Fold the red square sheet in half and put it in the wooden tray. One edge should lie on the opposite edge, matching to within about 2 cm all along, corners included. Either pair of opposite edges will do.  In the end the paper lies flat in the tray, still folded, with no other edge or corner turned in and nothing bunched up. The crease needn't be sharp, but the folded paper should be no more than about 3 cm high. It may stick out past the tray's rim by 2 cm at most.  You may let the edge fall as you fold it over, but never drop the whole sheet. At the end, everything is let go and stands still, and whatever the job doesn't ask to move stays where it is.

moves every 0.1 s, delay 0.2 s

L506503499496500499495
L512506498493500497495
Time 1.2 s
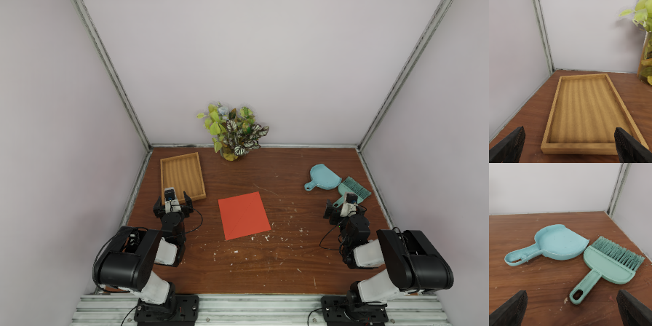C550 R601704368515527595599498485088 L433693371470511595595510529088

L524510496486500494488
L530513496481499492490
L533520494476498491485
L530530490471497492490
L528538486467496493485
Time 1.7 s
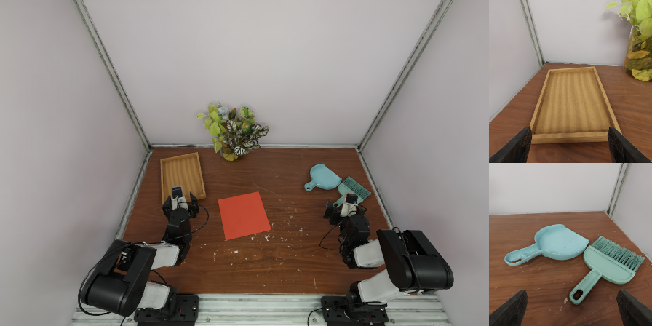C550 R601704368515527595599498485088 L445692371476523594597506523071

L527537483467496493490
L527533482468496492485
L527533481469496493490
L529535480469496493487
L532534480470497493492
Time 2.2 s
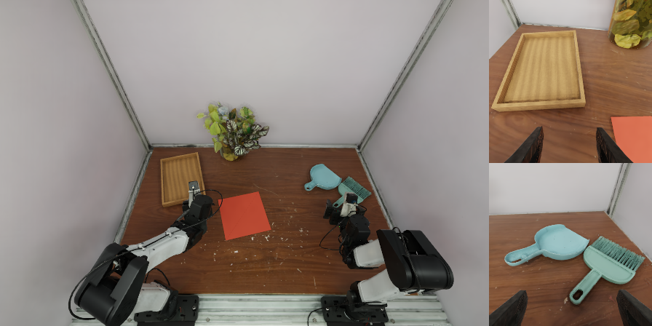C550 R601704368515527595599498485088 L460701369481556581598504521048

L520525483478497495495
L517523484482497496500
L515521485485497497500
L519519489487498497500
L519515491490498497500
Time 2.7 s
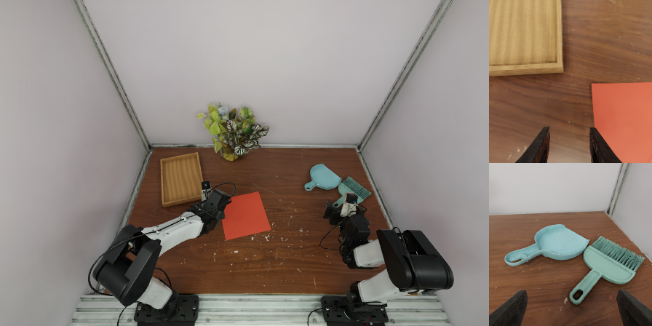C550 R601704368515527595599498485088 L470710365484576563598503521040

L513510493493498497500
L510508495494498498500
L508507496495498499500
L508506497496498499500
L508506497496499500500
